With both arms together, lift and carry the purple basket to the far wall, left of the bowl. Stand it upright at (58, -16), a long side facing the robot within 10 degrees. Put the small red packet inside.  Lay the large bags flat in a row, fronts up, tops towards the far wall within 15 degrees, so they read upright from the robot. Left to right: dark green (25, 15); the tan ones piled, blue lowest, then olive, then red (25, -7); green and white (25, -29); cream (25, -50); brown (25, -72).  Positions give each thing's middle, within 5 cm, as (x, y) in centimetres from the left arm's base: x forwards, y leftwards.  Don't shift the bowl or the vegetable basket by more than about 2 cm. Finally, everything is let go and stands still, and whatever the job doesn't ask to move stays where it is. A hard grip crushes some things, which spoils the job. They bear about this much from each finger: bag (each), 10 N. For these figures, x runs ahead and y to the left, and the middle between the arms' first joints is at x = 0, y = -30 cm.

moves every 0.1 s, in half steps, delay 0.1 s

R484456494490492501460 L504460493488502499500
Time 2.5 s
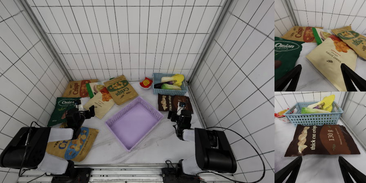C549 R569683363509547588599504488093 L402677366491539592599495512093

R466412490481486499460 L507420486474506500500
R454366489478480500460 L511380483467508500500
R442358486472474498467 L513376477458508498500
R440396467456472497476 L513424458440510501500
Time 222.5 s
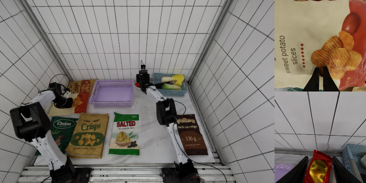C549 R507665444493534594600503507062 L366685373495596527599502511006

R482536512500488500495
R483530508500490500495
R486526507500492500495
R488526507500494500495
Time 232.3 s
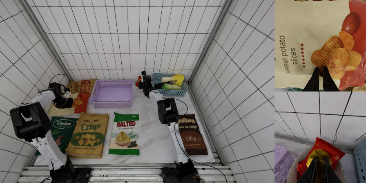C549 R506681441475540588597505525019 L366685373495596527599502511006

R500502493495498497500
R500502493495498497500
R500502493495498497500
R500502493495498497500
R500502493495498497500
R500502493495498497500
R500502493495498497500
R500502493494498498500
R500502493494498498500
R500502493494498498500
R500462493500500500500
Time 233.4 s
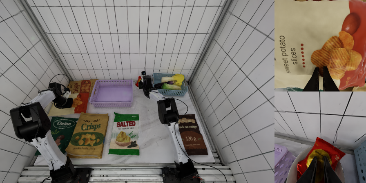C549 R506681441475540588597504526019 L366685373495596527599502511006

R500420493506500502500
R500412493507500500500
R497402501511500502500
R496400507515500503500
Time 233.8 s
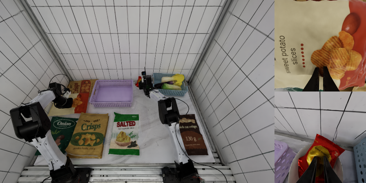C549 R507682439475545586597504526019 L366685373495596527599502511006

R495398511518500505500
R493398514521500504500
R493396517523500505500
R493396517523500505500
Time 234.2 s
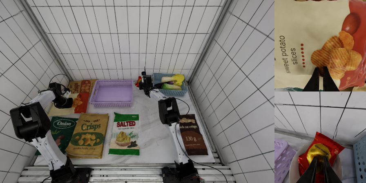C549 R507683438476548584597504526019 L366685373495596527599502511006

R493396517524500507500
R493398517524500507500
R492400519524500507500
R492402519524500507500
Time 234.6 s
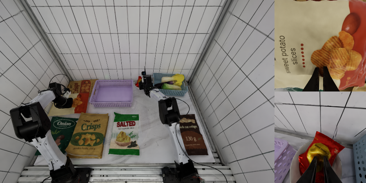C549 R507682437476549584597504525019 L366685373495596527599502511006

R492406519524500507500
R494424516523500505500
R494450513517500504500
R496480509511500502500
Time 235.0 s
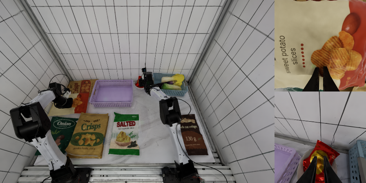C549 R507672439475542587597504526019 L366685373495596527599502511006

R497504505
R497512501
R498518499
R498518499
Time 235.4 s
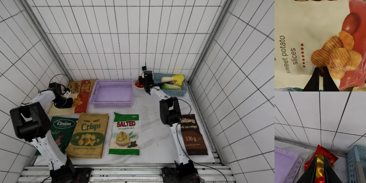C549 R506668440474537589596504526019 L366685373495596527599502511006

R499520497
R499522497
R501520498
R501520498
R501520498
R502516501497504498540
R502512504498510499540
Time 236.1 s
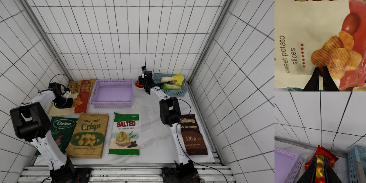C549 R506668440474537589596504526037 L366685373495596527599502511006

R503508507501514498540
R504504508501518498535
R507502512503520499526
R510498514503522502509
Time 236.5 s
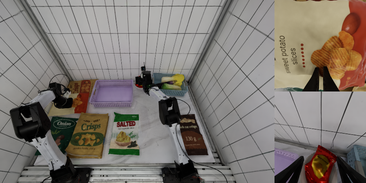C549 R505668440478537590597502523088 L366685373495596527599502511006

R513500516503522502500
R514500514503524502500
R514504514502524501500
R513508513501524503500
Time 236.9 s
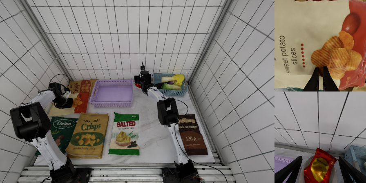C549 R506666442487533593599500514093 L366685373495596527599502511006

R512512511501522503500
R513516509499524502500
R515520510499524502500
R515520510500524500500
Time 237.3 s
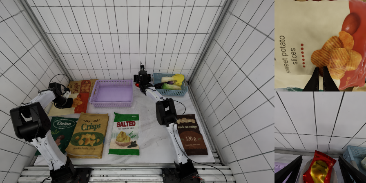C549 R506665444495530595600500505093 L366685373495596527599502511006

R514524507500524500500
R514526507498524499500
R516524508497524501500
R514524507497522501500
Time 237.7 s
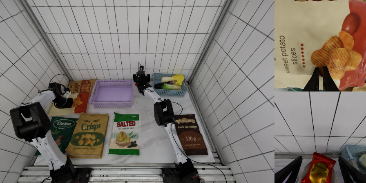C549 R506666445503528596600499497093 L366685373495596527599502511006

R517524504497518501500
R514522500497514501500
R513522499494510501500
R512520501496508502500
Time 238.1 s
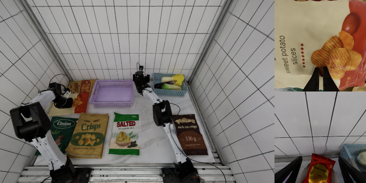C549 R507667446508527596600498492093 L366685373495596527599502511006

R507518500496506502500
R507518500496506502500
R507516500496504502500
R504512501
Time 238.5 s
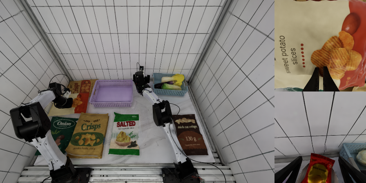C549 R507668446510528595599499490093 L366685373495596527599502511006

R503504499
hold
hold
hold
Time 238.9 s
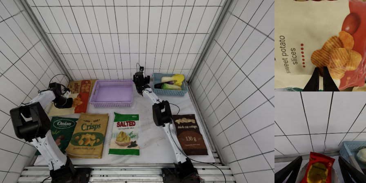C549 R508669446511530595599499489093 L366685373495596527599502511006

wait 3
R499498502
R494498501
R497508501498500499500
R497522501
R496538499493500500500
R496550499491500499500
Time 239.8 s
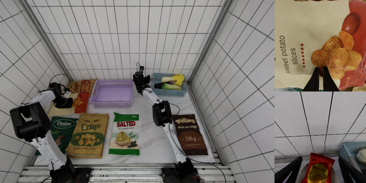C549 R507669446511529595599500489093 L366685373495596527599502511006

R497550498491500499500
R497546498491500499500
R497540498493500500500
R497538498492500502500
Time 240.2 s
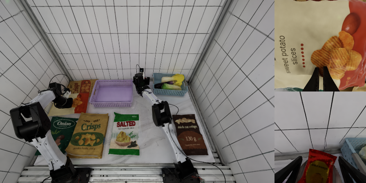C549 R507675446511533594599499489093 L366685373495596527599502511006

R497530501494500501500
R496526499
R497522501496500502500
R497520501
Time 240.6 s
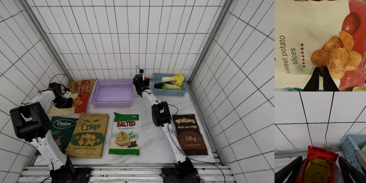C549 R508678445511535593599499488093 L366685373495596527599502511006

R496522499
R497526498496498499500
R498524499
R498526499496498499500
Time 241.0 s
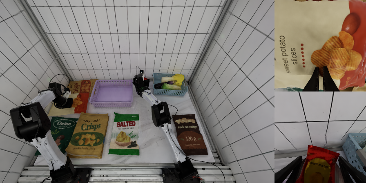C549 R507679446511535593599499488093 L366685373495596527599502511006

R497526498
R497526498
R497524498
R497522498
R497522498
R498522499
R498522499
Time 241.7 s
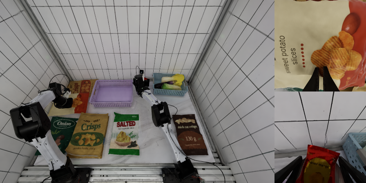C549 R507680446511536593599499488093 L366685373495596527599502511006

R497518498
R498512499
R498508499
R498508499
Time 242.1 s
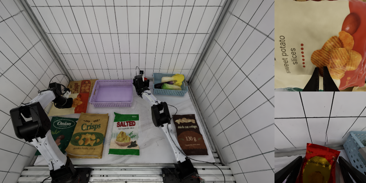C549 R507682445511536592599499488093 L366685373495596527599502511006

R500506500
R500506500
R500506500
R501506498
R501506498
R501506498
R501506498
R501506498
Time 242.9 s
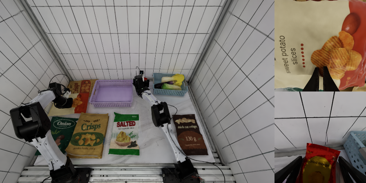C549 R507682445511536593599499488093 L366685373495596527599502511006

R501506498
R501506498
R501506496496498499500
R500506493
R501508491494496498500
R501508488494494498500
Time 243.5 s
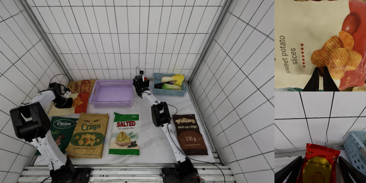C549 R507682446511535593599501489093 L366685373495596527599502511006

R502510487492492497500
R502512487491492496500
R502512487491492496500
R502512487489492495500
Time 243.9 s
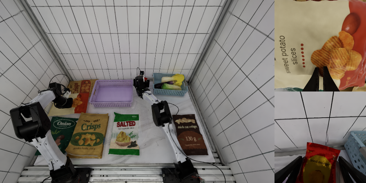C549 R507681445508534594600502491093 L366685373495596527599502511006

R501514484489492495500
R501514484489492495500
R504514483489492495500
R503516485489492495500
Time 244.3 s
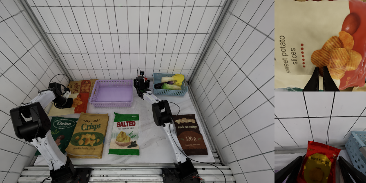C549 R507682444505534594600502494093 L366685373495596527599502511006

R503516485489492495500
R503516485489492495500
R504518483487492494500
R505518482486492496500
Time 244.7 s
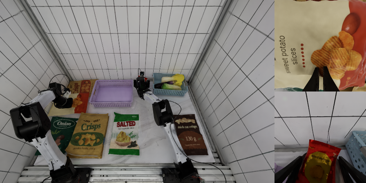C549 R507681443502534594600502497093 L366685373495596527599502511006

R506518484486494496500
R504518486487496494500
R503518488489498495500
R505518489489498495500
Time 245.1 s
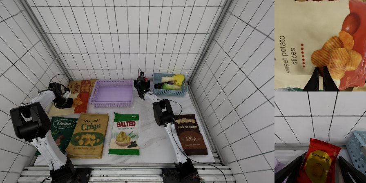C549 R506682442500535594600501500093 L366685373495596527599502511006

R507518490487498494500
R507518490486498496500
R505518489486498496500
R504516491489500495500
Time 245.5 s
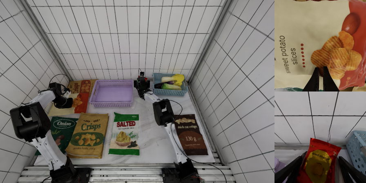C549 R506682442499536593600500501093 L366685373495596527599502511006

R503516492492500497500
R503514495
R503512495
R502512497
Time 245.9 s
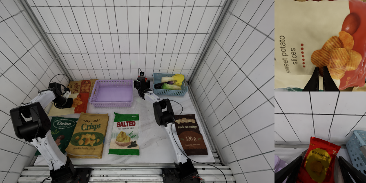C549 R506682441499538593600500501093 L366685373495596527599502511006

R501512498
R501512498
R501512498
R501512498
R501510498
R501510498
R503510499
R501510498
R501510498
R501510498
R501510498
R501510503497504501500
R501510506498506499500
R501508510500508500500
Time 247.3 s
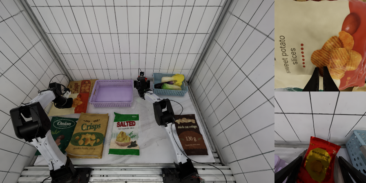C549 R507682441499539592600499501093 L366685373495596527599502511006

R503506514502510501500
R503506517504512501500
R502506516504512501500
R499506516507512500500
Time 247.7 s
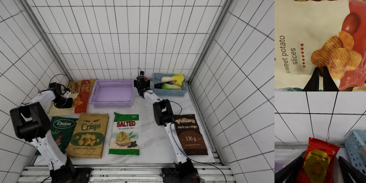C549 R507682442503540592600499497093 L366685373495596527599502511006

R499508516507512500500
R497506515507512500500
R496506514506512499500
R493506510506508499500
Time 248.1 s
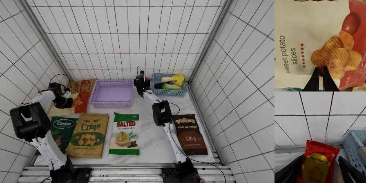C549 R508682444508539592600499491093 L366685373495596527599502511006

R491506506506504499500
R491506503
R491504503
R491504503
R491504503
R491506503
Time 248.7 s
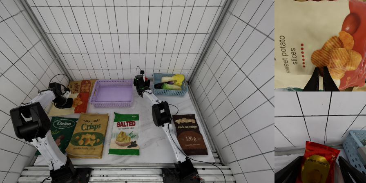C549 R508682445511538592599500489093 L366685373495596527599502511006

R492506502
R492508502
R490508501
R490508501
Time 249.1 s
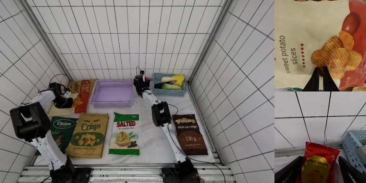C549 R508682445512537592599500487093 L366685373495596527599502511006

R492508502
R493508500
R491508499
R491508499
